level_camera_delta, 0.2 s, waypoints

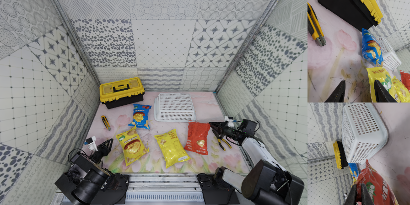R 373 644 340, -60 40 69, 26 92 -29, 7. L -292 726 256, 37 22 90, 68 -73 -10, 48. Camera 799, 0 78 63, 100 0 0

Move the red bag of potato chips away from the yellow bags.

R500499501500500500499 L500500500500500500501
